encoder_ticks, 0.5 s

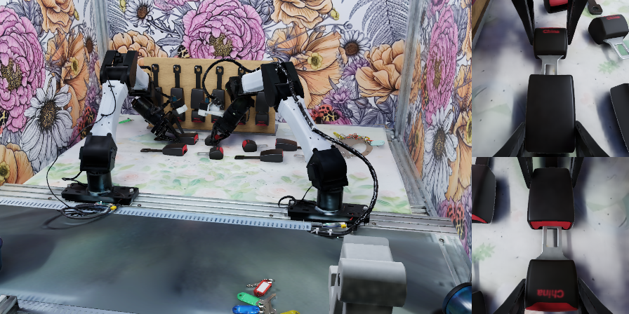R joints 34 150 130 -46 -30 -48, 446 80 28, 2 59 -81, 100 -4 -1, 50. L joints 5 143 110 -66 51 102, 452 211 25, -3 -78 -62, -100 5 -1, 47. Camera -1079 -254 595, 91 16 -38, 17 -99 0
2432,3751,3527,1520,1710,1498,50,2107,3681,3304,1297,2629,3209,47

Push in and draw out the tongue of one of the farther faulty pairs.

2433,3759,3534,1511,1716,1501,10,2112,3678,3303,1293,2620,3206,3
